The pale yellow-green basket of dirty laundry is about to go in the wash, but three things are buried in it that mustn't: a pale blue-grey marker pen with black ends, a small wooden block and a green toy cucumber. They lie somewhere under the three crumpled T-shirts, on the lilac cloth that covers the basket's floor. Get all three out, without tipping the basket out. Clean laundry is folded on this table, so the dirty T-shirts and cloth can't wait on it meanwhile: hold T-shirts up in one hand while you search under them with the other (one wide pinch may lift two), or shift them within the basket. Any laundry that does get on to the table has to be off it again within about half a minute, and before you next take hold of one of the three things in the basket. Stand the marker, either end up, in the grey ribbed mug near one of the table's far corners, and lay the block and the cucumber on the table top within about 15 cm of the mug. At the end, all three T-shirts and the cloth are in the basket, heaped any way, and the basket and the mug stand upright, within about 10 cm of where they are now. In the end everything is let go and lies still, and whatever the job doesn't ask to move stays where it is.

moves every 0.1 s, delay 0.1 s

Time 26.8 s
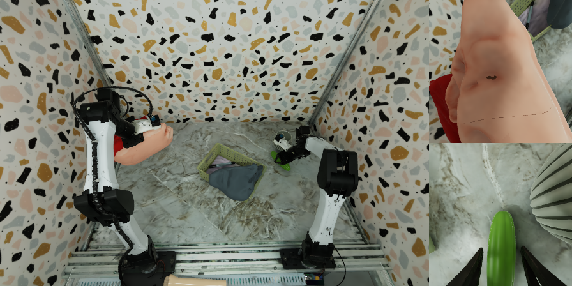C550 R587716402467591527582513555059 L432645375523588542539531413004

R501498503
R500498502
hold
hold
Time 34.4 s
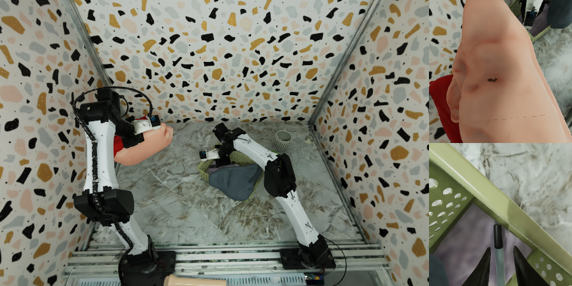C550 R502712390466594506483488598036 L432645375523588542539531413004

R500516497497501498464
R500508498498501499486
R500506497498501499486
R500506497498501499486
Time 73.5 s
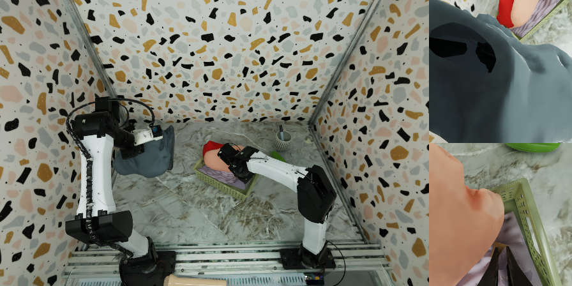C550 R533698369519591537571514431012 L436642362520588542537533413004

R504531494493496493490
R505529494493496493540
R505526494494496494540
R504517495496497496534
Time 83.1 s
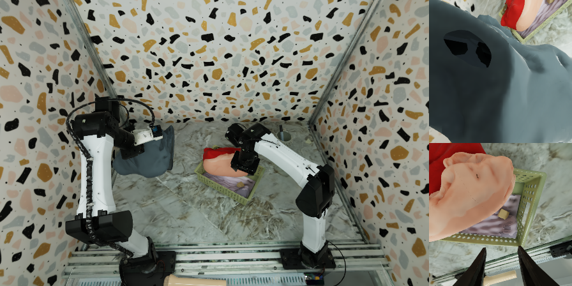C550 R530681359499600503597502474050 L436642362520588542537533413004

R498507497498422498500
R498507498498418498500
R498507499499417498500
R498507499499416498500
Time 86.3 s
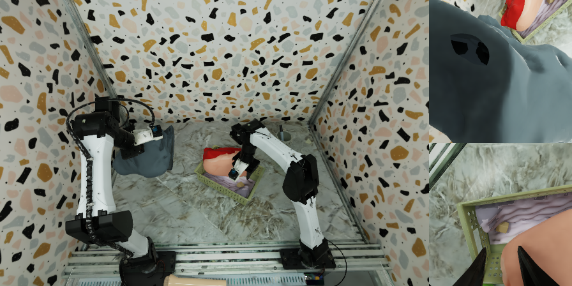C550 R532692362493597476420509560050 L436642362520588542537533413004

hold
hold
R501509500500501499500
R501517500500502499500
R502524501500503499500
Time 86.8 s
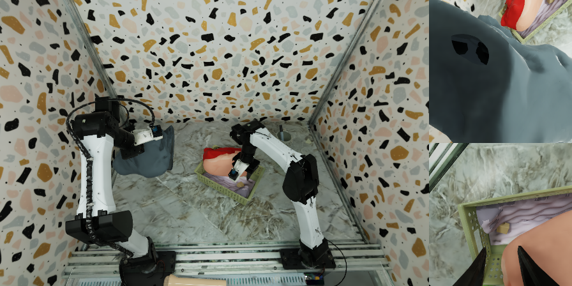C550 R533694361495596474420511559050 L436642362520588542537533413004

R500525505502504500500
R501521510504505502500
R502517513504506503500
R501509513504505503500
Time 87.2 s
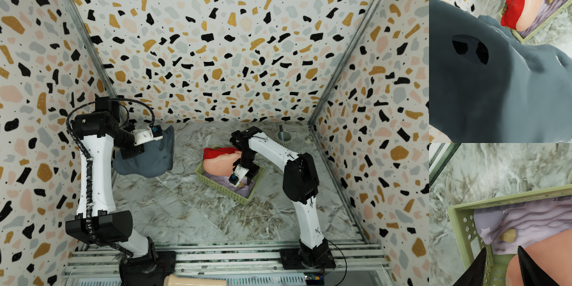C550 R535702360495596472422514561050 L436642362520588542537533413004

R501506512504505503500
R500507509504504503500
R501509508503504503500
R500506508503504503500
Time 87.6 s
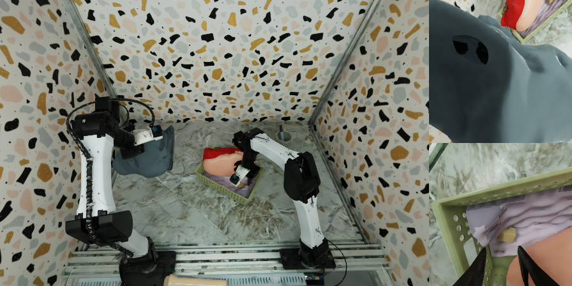C550 R535705360493595471423513563049 L436642362520588542537533413004

R499505511505504503500
R499508512506503503500
R500510512506504503500
R500512513506504503500
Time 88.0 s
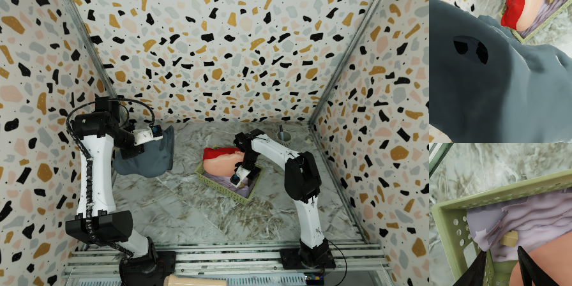C550 R535705360489595470424512564049 L436642362520588542537533413004

R500511513506503502500
R500510514506503501500
R500510514506502500500
R500509514506502499500
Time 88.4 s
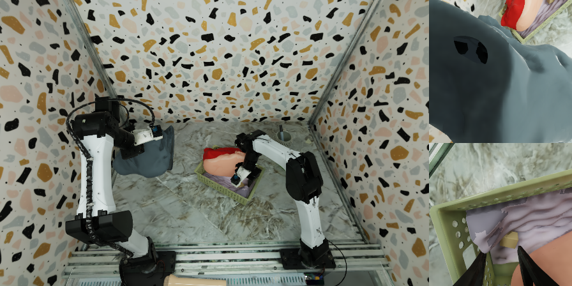C550 R535706360487594469425511565049 L436642362520588542537533413004

R500509513506502499500
R500509514506502499500
R501509513506502499500
R500508512506502499500
R500508512506501499500
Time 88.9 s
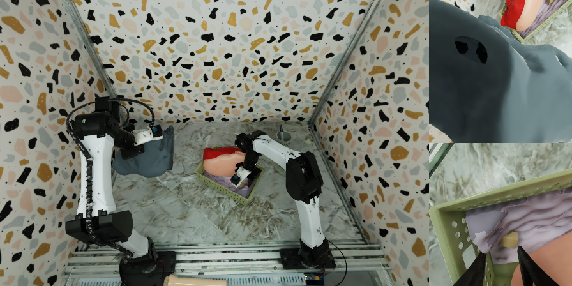C550 R535706359487594469425511565049 L436642362520588542537533413004

R500508512505501499500
R500508512505501499500
R500508512505501499500
R500508513505501499500
R500508513505501500500
R500508512505501499500
R500508513505501499500
R499507512509499501495
R498506511513497502495
R496505512517495503500
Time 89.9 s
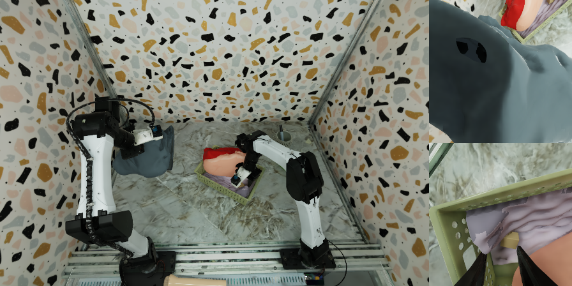C550 R536706360486595472425509566045 L436642362520588542537533413004

R493502511518493504500
R494500511514494503500
R493498511510496502500
R493502510508497502500
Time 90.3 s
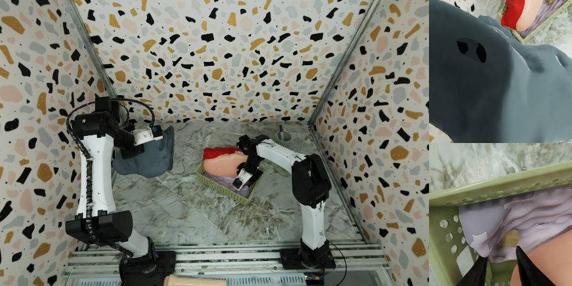C550 R536708360485597481423501564044 L436642362520588542537533413004

R494507508507497502500
R494507508506497502500
R494510508506497501500
R494512508505498501500
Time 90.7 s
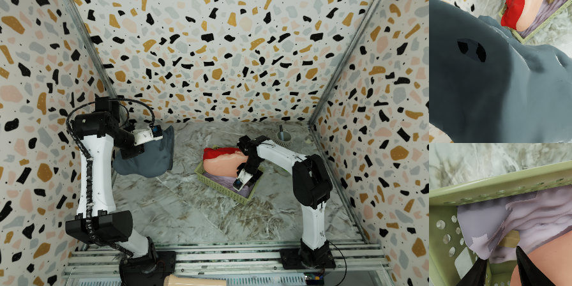C550 R536708361485597482422499563044 L436642362520588542537533413004

R494514508505498501500
R493516507504498501500
R492518506503499500500
R491520505
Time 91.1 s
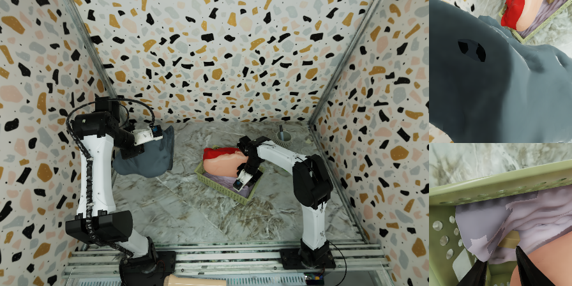C550 R536709361484597483422498563044 L436642362520588542537533413004

R490521504501500500500
R490521504
R490521504
R490520504
R490520504
R490520504
R491520504
R491520504
R491520504
R491520504
R491520504
R491520504
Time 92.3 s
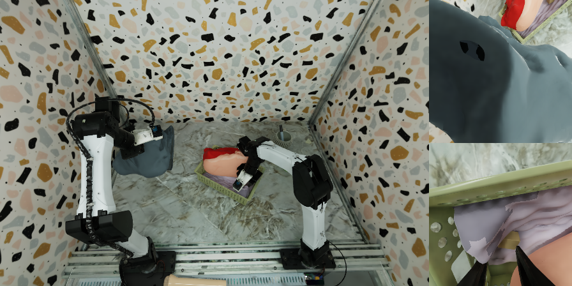C550 R536709361484597483422498563044 L436642362520588542537533413004

R491520504
R491520504
R500500500500500500500
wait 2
R498501500
R497501500
R497501500
R498487500
R500473501
R503459500502501500500
R506448499503502500500
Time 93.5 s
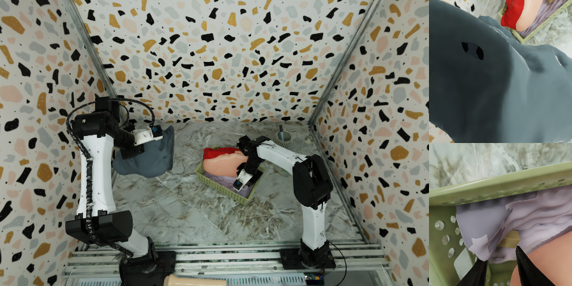C550 R536706361484597483422498563044 L436642362520588542537533413004

R517446493504507500500 L513502499499503499497
R526445489506511500500 L526503498499505499497
R529449488507513500500 L533504497498506499497
R534462486504515501500 L537505496498505499497
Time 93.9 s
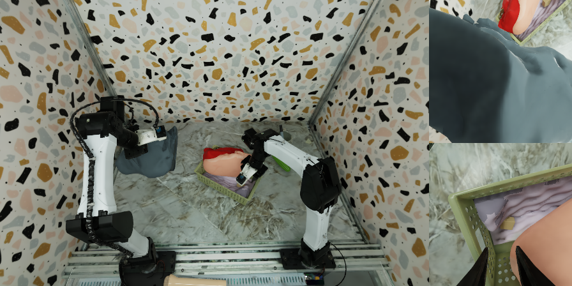C550 R542693361483598491428494569044 L443643362524589540531532410004

R537475486501516501500 L537503496498504499497
R540483487498517502500 L540503496498504499497
R527485490499512502500 L526501497
R524483490500511503500 L526503498499501499497
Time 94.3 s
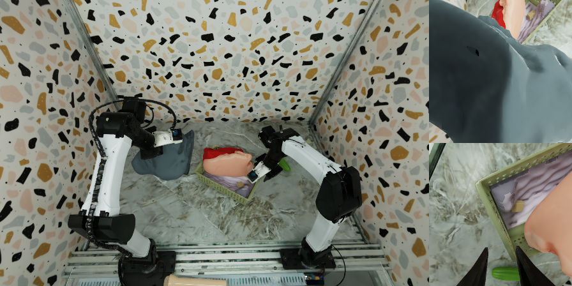C550 R555689359482598493442495581044 L457644360528589535522530407004

R525481489500512504500 L529504499498501499497
R531480486499514505500 L538506498498503499497
R523481489500511505500 L529506500498502499497
R519483488500510505500 L528506502497501500497
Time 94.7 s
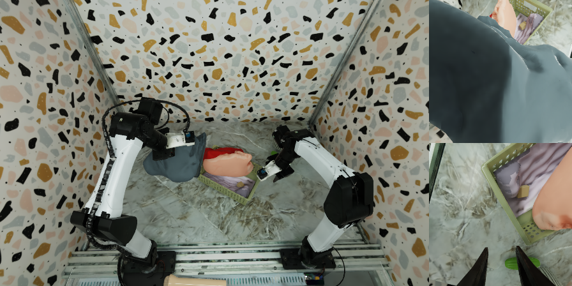C550 R566687358480598496455494589044 L468644359532589532517528405004

R518484488499511506500 L530507503497501500497
R523484487499514506500 L539506502498503500497
R517484490500511505500 L529502502
R508485490500510506500 L528498503500502499497
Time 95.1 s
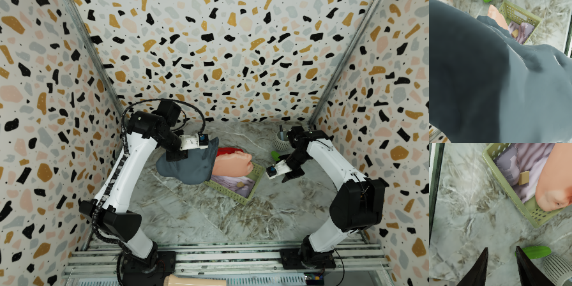C550 R575685357477597498467494594044 L479648358533591526511524403004

R500486491500511507500 L531498503500502498497
R500487491499514508500 L539500502500504499497
R500487493500511507500 L530502500499503499497
R498487495501512508500 L530501501499502499497
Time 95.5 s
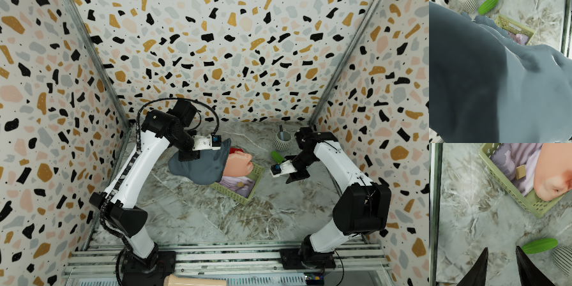C550 R576685355473596499478495597044 L491648358536591522504522403004

R496487495501513508500 L532500502499502499497
R496487496501515509500 L540500502499504498497
R495487498503511507500 L531502499499503499497
R496487500503512508500 L528506499497503500497
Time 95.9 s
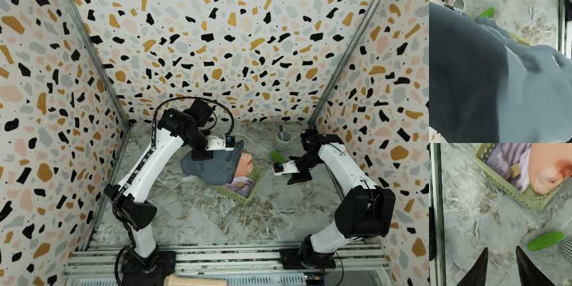C550 R578684354469595501491496600044 L502649358538590520499522402004

R496487500503514508500 L530507499497503500497
R497486501503516509500 L537508500496504500497
R497486501503518509500 L535522499493504503497
R497485501503519510500 L527532500490503505497
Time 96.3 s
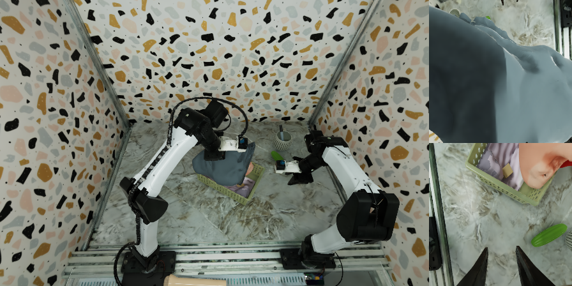C550 R579684353465594504506498600044 L513652359539591516494520402004

R496486501503517509500 L516533500490501506497
R497486502503518510500 L510535501489500506497
R497486503503519510500 L509535501489500506497
R497486503504517510500 L507529500490500505497
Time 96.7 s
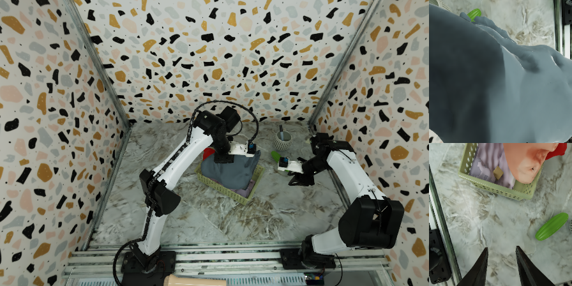C550 R580683353461592510525500597044 L518664361532594507492510401004

R496485503504516509500 L505532501488500504497
R496485504504516509500 L503534501487500503497
R495486504504512508500 L501535503485500502497
R495487504505507506500 L499534504485501501497
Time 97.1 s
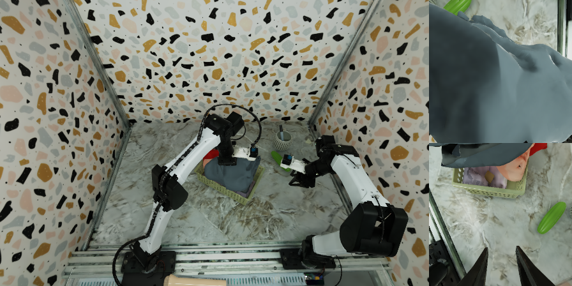C550 R581683352459590516541502591044 L520675363528596497491500400004

R494487504505503505500 L497524503488501500497
R493488504505501504500 L495519500489501499497
R494488503505501504500 L496513498490502497497
R494488503506500503500 L497514498490502497497
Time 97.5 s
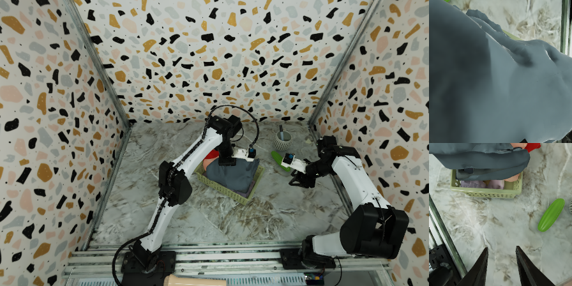C550 R581682353458589517543503590044 L520682366529595490492492401004

R495489503505500503500 L497514497491502498497
R496493502503499502500 L497514497492502499497
R497497502 L497512497493502499497
R499498502 L496513497492502499497
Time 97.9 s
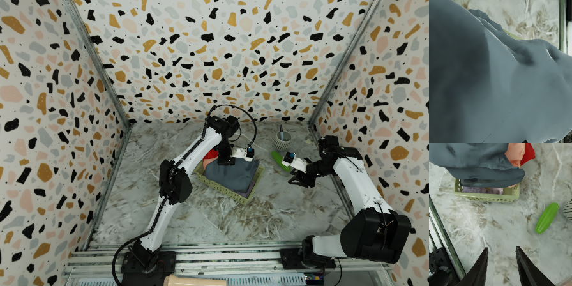C550 R580680353456587521543501590044 L520685367531594486491489401004

L496516498491502499497
R501499502 L496517498491502500497
L496518497491501500497
L496516494491501501497
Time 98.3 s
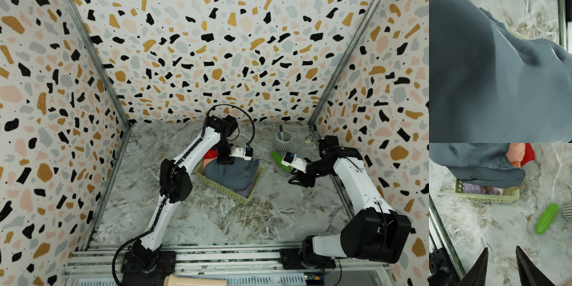C550 R580680353455587521543501590044 L520687369533593484489487401004

L495513493492501501497
L495513492492500502497
L495513492492500502497
L495513492492500502497
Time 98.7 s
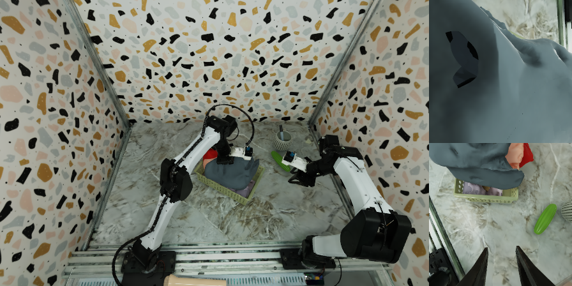C550 R580679354455587521543500590044 L520687370534593484489487401004

L495513492492500502497
L495512492493500502497
L496510494494500502497
L497505495496500502497
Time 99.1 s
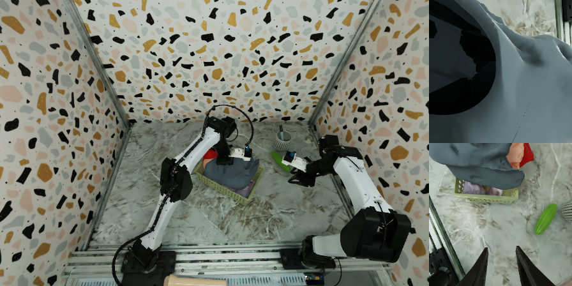C550 R580679354455587521543500590044 L519689369534592480488483402004

L497502497497500502497
L497499497
L498497498
L498497498
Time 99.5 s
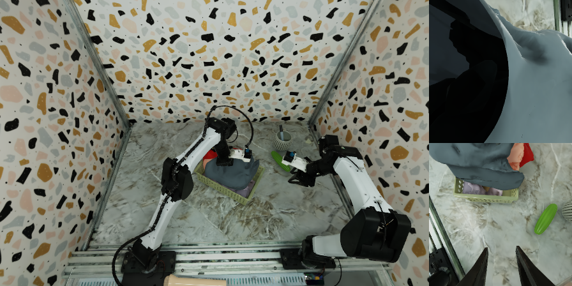C550 R580679354455587521543500590044 L519690368533592478488481403004

L498498499
L498500498
L498500498
L498500498
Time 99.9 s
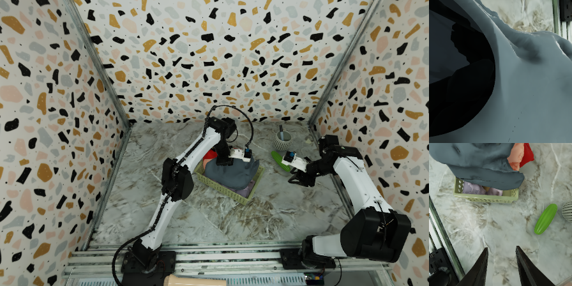C550 R580679354455587521543500590044 L519690368533592478488481403004

L498500499
L498500499
L498500499
L498500499
L498500499
L498501498
L498501498
L498501498
L499504502500499501497
L500508506
L501511510501500500497
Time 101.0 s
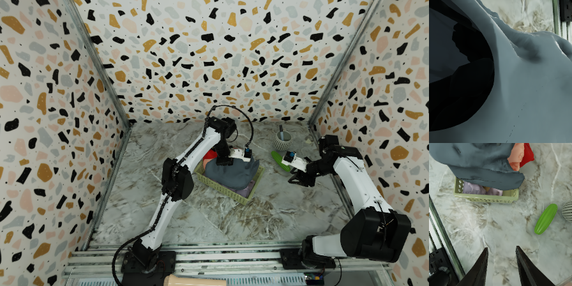C550 R580679354455587521543500590044 L519690368533592478488481403004

L502513513
L501510510
L501506508
L501505507502500499527
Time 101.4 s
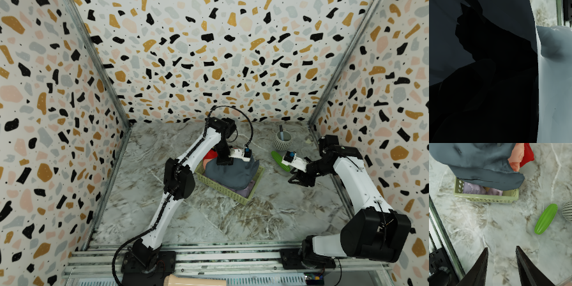C550 R580679354455587521543500590044 L520692370533592477488480403004

L501505507502500499527
L501505507502500499519
L501505508503500499500
L501504507503501499500
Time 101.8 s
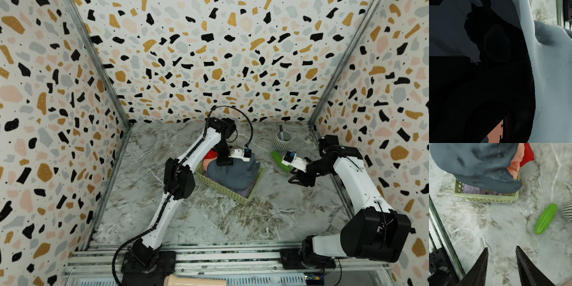C550 R580679354456587521543500590044 L519693370533592477489479403030

L502503507503501498500
L500486511509501496500
L496471514513501495500
L490451518519501493540
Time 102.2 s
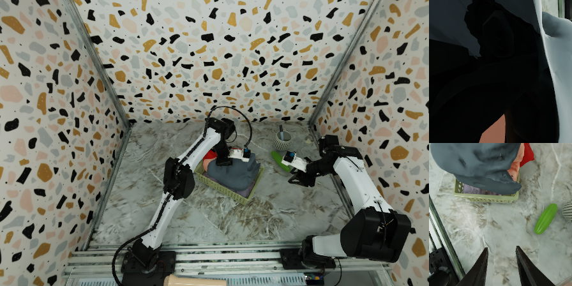C550 R580679354456587521543500590044 L519694370533591476490479403030

L485432522525500492540
L487427524527498493540
L491429525527497494526
L497448520522498495517
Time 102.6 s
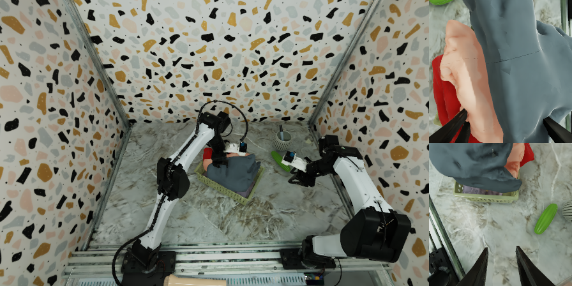C550 R580679354456587521543500590044 L514681375536593491491494401091

L500463514516499496500
L500474508511500497500
L503474505510500496500
L503474505509501495500
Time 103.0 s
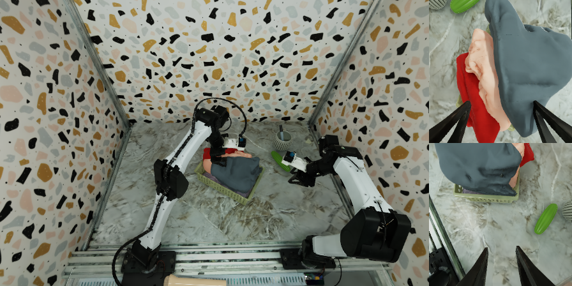C550 R580679354456587521543500590044 L513678378535594497492499400094

L504474504509501495500
L504474504508501495500
L504476503508501496500
L503483502506501497500
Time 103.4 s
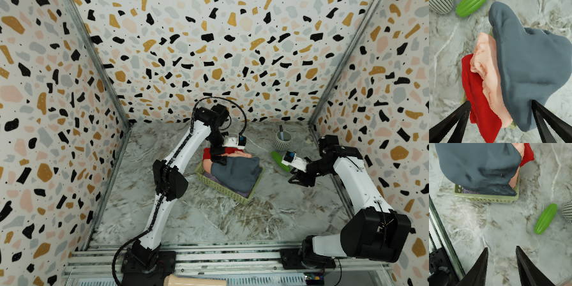C550 R580679354456587521543500590044 L513673379538592503493506400094

L501495499
L501504499
L501510500
L501509500
